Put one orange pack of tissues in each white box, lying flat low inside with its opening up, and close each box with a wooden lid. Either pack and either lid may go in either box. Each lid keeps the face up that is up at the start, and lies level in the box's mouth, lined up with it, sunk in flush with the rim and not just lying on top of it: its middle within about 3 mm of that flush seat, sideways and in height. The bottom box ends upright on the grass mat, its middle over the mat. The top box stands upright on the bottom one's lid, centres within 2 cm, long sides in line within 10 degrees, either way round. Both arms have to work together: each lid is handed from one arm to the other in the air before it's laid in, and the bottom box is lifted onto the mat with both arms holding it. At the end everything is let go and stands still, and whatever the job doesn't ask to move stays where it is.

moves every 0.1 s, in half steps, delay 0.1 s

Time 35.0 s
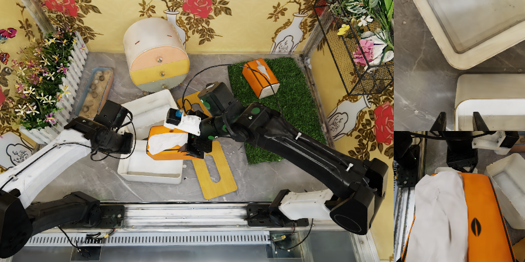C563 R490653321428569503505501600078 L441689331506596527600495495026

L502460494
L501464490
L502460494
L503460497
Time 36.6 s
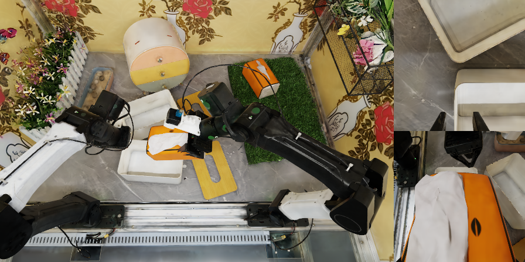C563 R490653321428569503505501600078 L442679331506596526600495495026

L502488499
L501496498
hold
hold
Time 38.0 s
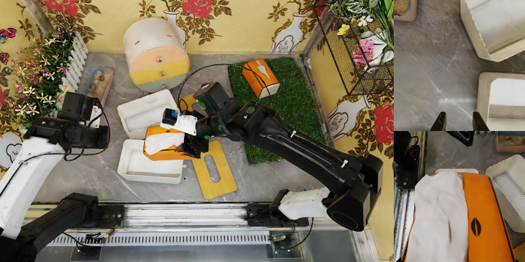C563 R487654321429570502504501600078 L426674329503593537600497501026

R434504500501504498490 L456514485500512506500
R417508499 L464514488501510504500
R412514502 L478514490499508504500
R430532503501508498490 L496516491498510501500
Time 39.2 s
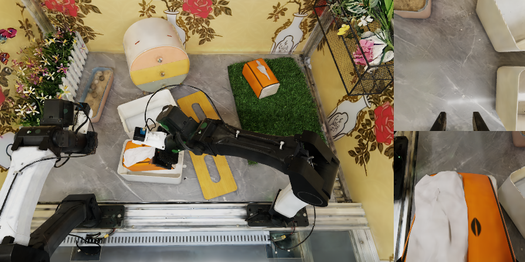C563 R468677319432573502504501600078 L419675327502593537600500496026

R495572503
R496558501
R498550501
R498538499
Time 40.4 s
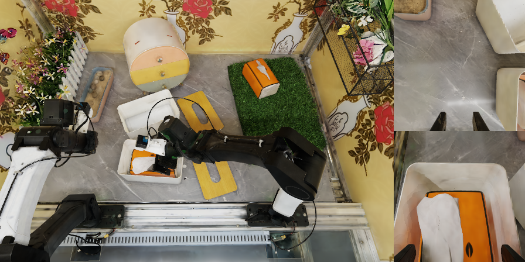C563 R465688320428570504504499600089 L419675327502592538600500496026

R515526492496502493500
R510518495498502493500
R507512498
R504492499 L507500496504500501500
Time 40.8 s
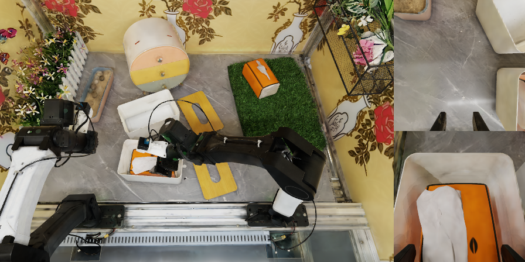C563 R466691319430571503505500600089 L419675327502592538600500496026

R504478501 L517502492510500501500
R504446501 L530502488521498500500
R499414502 L539498486532498499500
R495408503 L527494493529494500500
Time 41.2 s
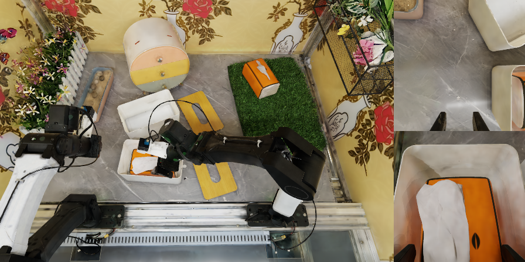C563 R468691319433574503505501600089 L423677325504591542600499493026

R506402514503500503500 L528492496534490499500
R519412520501500498500 L532492497535488500500
R539438538500500492460 L540498491540488499500
R549458547500498492460 L531492494540484497500
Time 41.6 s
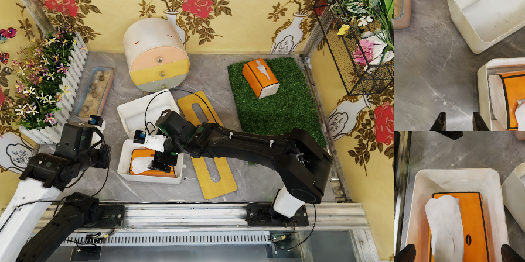C563 R467680321433574503506501600081 L431679321507583555599499488026

R550474543500496492460 L515488504537478496500
R543482533500494494475 L505486510532474497500
R529478523501490498484 L499484510528476498500
R520478518502490501500 L499482510526478497500
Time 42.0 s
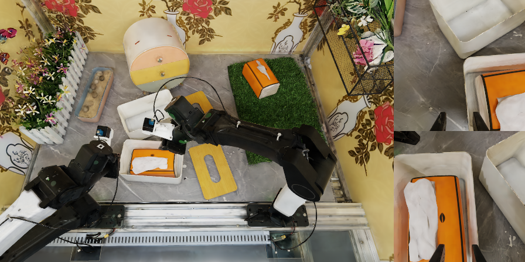C563 R475680329438578505509501600028 L438679319509575566599500487026

R515480515502490501500 L495482511524480496500
R511482513502492501500 L495484511521482498500
R509482513501492502500 L493486509520486497500
R505484510499494502500 L493486509515488498500
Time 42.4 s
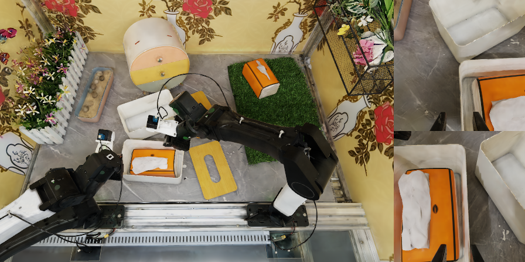C563 R477679332439579504508500600026 L439679318507570571600500491026

R507486510499494502500 L493486509515488498500
R507486510499494502500 L498486508515490498500
R505486510499494502500 L498488506515492500500
R502486507499494502500 L494490507513492499500
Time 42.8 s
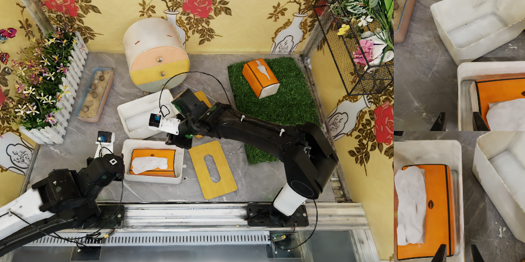C563 R479680333440580504507500600026 L440679318507567574600499492026

R497484503499494502500 L491490508510490501500
R498484501499494504500 L490490507508490500500
R496482501501494504500 L491490508508492500500
R498482501501494504500 L491490508506494502500
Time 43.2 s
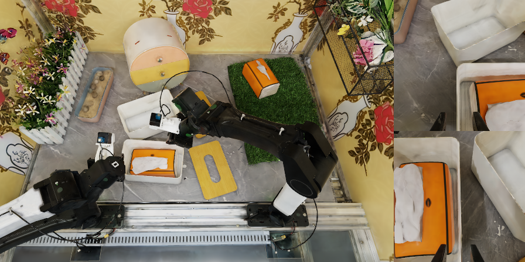C563 R480680334440580504507500600026 L440679318506565576600498494026

R498484501 L494492507506496502500
R498488499 L497494503
R501494498 L498496501
hold
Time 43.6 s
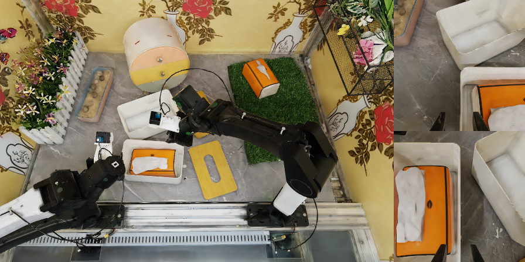C563 R479678334439579503505500600026 L439678319504563577600499496026

hold
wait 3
R499504502 L502510501
R501512502 L502520501
R503528505 L502538501
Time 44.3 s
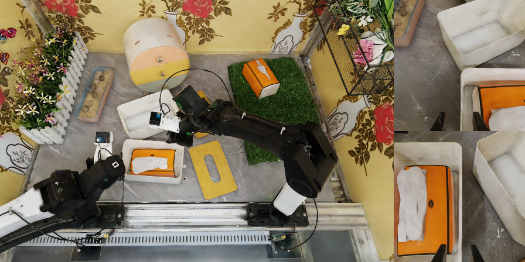C563 R479678334439579502504500600026 L439678319503563578600500496026

R503546505 L502550499
R503560503 L504552501
R501566502 L506546502
R497562503 L507534504
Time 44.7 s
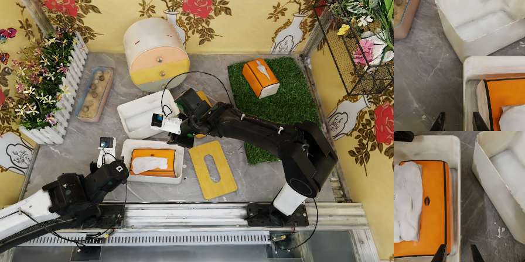C563 R480682334439579503505500600026 L439687319502564577600502496026

R497556503 L507524504504500495500
R498544501 L507512504504500495500
R498534501 L506506502
R500526500 L504506499
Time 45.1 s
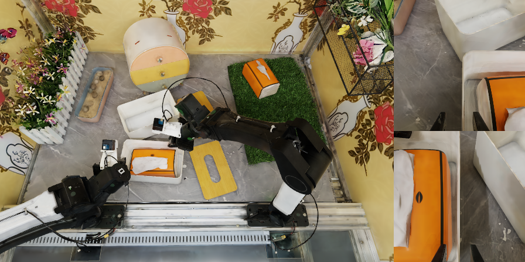C563 R480688335439579503505500600026 L439690319503563578600500496026

R500522500 L502506499
R502524499 L501506498
R503524497 L501506498
R503524497497500497473 L501506498498500501474
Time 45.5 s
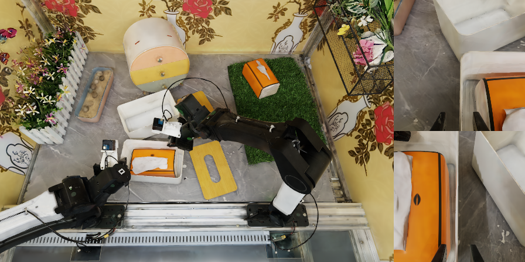C563 R479688335438578504505499600026 L440690320504562578600499496026

R503522497497500497473 L499506498498502501474
R503512497499500498490 L497508497497502503490
R502510499 L497510495495502503500
R502510499 L499510496495504503500
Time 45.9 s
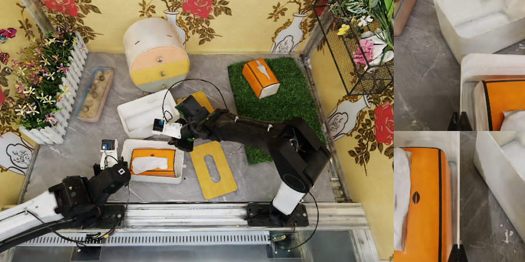C563 R479690335438578502505501600002 L440690320504561579600497497002

R502510501 L499510496495504503500
R504510501 L499510496495504503499
R504510501 L499510496495504505499
R504498501 L499498496495504505499
R503486503 L500488494495504505499
R503460503 L499460496496502505499
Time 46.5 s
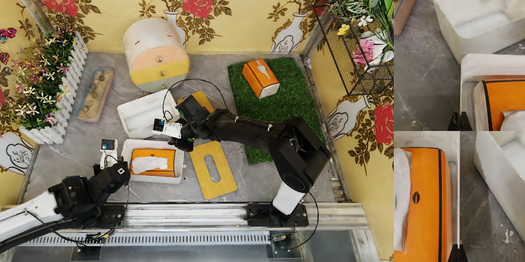C563 R480690335438578502505501600002 L440690320504561579600497497002

R503432503 L499430496
R503418503 L501420498
R505414505507500498498 L500420500
R509430505507502498498 L499440502
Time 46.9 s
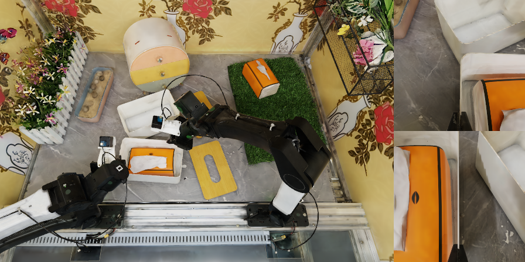C563 R479686334438578499504505600002 L439684319503564577600499497002

R509444507509502498498 L501456502
R509456507509502498498 L501468502
R506458508510502501499 L501472504
R506458508510502501499 L501472504
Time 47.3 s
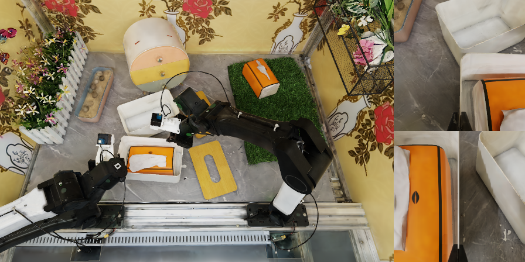C563 R479683334438579498504505600002 L440681319503564576600499496002

R506458508510502501498 L501472504
R506462508510502501499 L499476504
R504474509508500500498 L497484503
R500484508506500500499 L495494503
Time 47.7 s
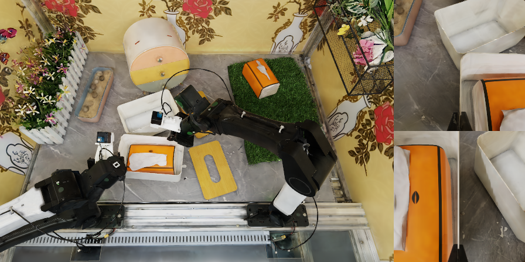C563 R480679334439579500505504600002 L440678319505564577600498495002

R496492507506500502498 L493498502
R496496505 L494502500
R498496506 L494502500
R498496506 L494502500
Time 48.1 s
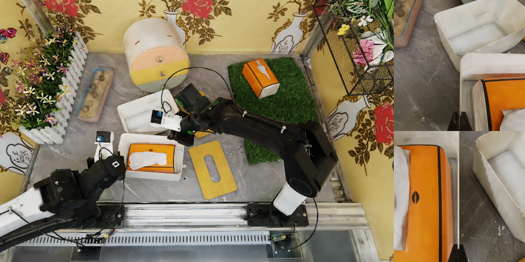C563 R480678334439579501505503600002 L441677319505563578600498495002

R496498505 L494504500
R497498503 L496504499
L496504499
L496504499
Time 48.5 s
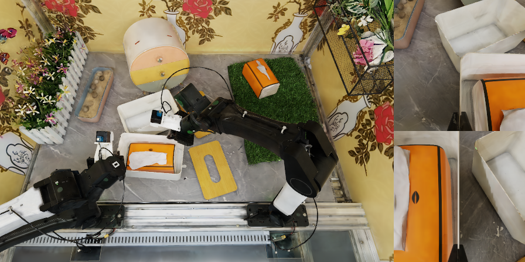C563 R480678335439579501505502600002 L440676320504562578600498496002

L497506497
L499506498
R513500504 L510504501498502499499
R527500506 L524504505
R554498507500506500498 L550502514498508499499
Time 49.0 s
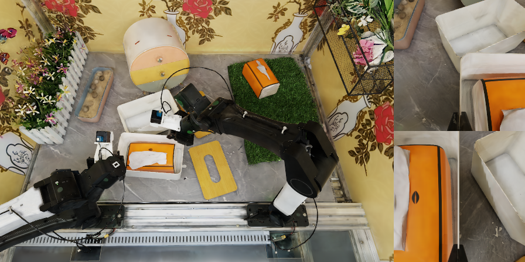C563 R480678335439579502505501600002 L441676320504562578600499495002

R574498509498510499498 L570498524498510499499
R569496507498510501499 L564494524498510499499
R571496506496512501499 L569492528498514499499
R578498504494516500499 L571494529498520499499
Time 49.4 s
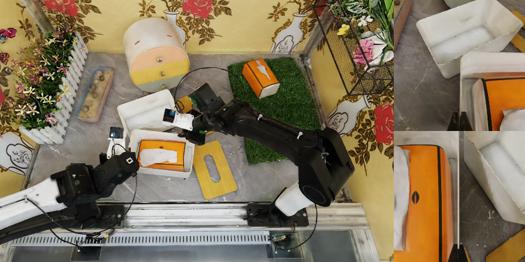C563 R490677337439579507509498600002 L450676323507562578600499491002

R579500500491518502499 L572496531498520499499
R585500499491520502499 L580494533499524498499
R587500500491522502499 L581494536498524499499
R579500500491520502499 L576494534498522499499
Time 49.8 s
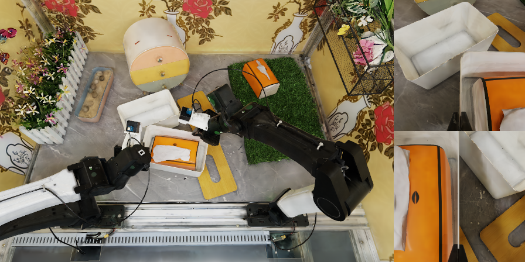C563 R503676338440579514518497598002 L461675328515562577598499482002

R579500502491520502499 L577494537498522499499
R579500502491520504499 L577496537498524499499
R575502501491520504499 L573498535498522499499
R577502501491520504499 L577498537498524499499
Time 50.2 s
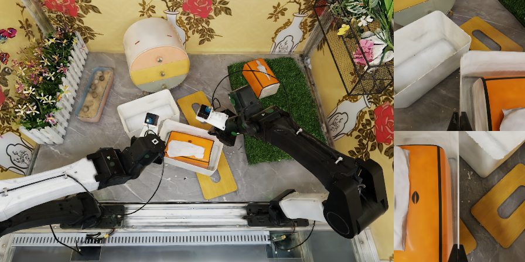C563 R516675339442579520529496596002 L474675334522563575596499472002

R579502502491520504499 L579498537498524499499
R574502502491520504499 L574498538498522501499
R574504502491520504499 L576498538499522502499
R574504504490520505499 L576498538500524500499
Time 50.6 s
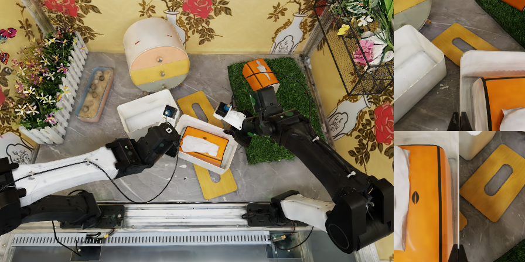C563 R529674340444579527539496592002 L486674339530563571592499462002

R572506504490520505499 L574500538500522500499
R572506504490520505499 L578500541500524500499
R572506504490522505499 L578500541499524502499
R569506505492520506499 L578498541499524502499
